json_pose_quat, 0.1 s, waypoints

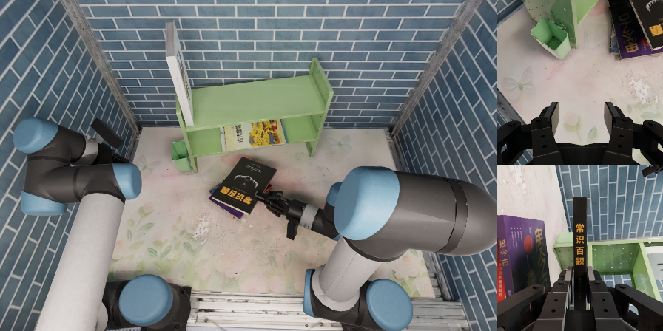R 340 11 123, 45 89 -10, 11 5 99, 12. L 338 400 306, 33 -26 -91, -67 -74 -3, 47. Camera -113 29 1000, 55 3 -83, 2 -100 -2
{"right": {"position": [0.340, 0.011, 0.123], "rotation": [0.128, 0.199, 0.713, 0.659], "gripper": 0.012}, "left": {"position": [0.338, 0.400, 0.306], "rotation": [0.061, 0.910, -0.355, 0.204], "gripper": 0.047}}

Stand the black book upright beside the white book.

{"right": {"position": [0.338, 0.025, 0.183], "rotation": [0.085, 0.295, 0.647, 0.698], "gripper": 0.000}, "left": {"position": [0.339, 0.401, 0.306], "rotation": [0.060, 0.909, -0.356, 0.208]}}
